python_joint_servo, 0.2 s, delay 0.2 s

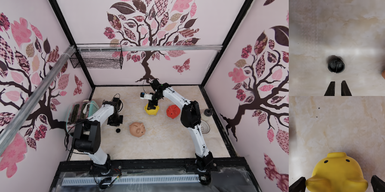R joints 30 135 125 -63 -20 -48, 430 10 109, 8 44 -90, 99 -17 1, 89. L joints -10 94 62 -60 0 -10, 267 255 72, -2 1 -100, 0 -100 -1, 8. Camera -135 62 883, 65 -1 -76, -2 -100 0
right.servo_j([0.528, 2.352, 2.182, -1.091, -0.346, -0.829])
right.gripper.move(0.089)
left.servo_j([-0.178, 1.634, 1.089, -1.046, 0.007, -0.179])
left.gripper.move(0.008)

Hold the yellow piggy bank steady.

right.servo_j([0.529, 2.362, 2.187, -1.092, -0.327, -0.833])
right.gripper.move(0.090)
left.gripper.move(0.007)
